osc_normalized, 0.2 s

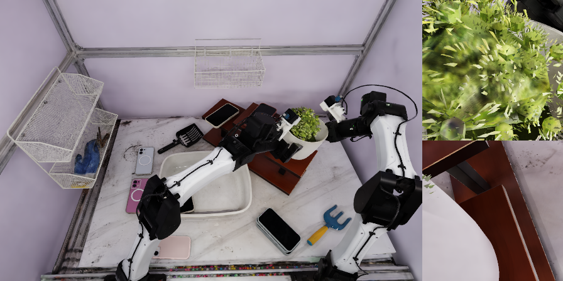R 423 -326 253, 43 57 -70, 51 -79 -34, 0. L 374 -208 289, 42 -83 -35, -89 -45 -1, 89. Camera -116 57 878, 64 -1 -77, -2 -100 0

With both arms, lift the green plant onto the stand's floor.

[-0.029, 0.017, 0.128, -0.008, -0.021, -0.023, 1.00, -0.028, 0.020, 0.118, -0.004, -0.010, -0.031, -1.00]
